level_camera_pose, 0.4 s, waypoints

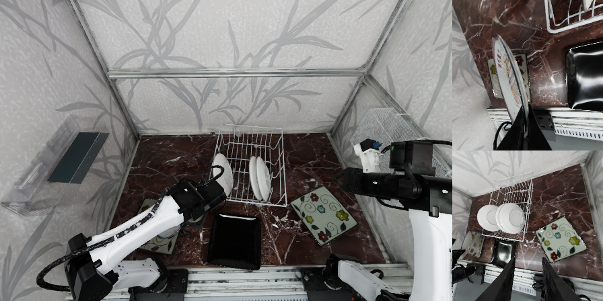R 344 526 326, -26 76 60, 95 32 1, 40. L -138 693 285, -26 92 31, 89 35 -28, 4. Camera 876, 0 77 64, 100 0 0
R586632332474576560595532501040 L466673321474592531589535472004

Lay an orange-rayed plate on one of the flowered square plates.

R586631332474576560595532501040 L448696321434563542558577474000
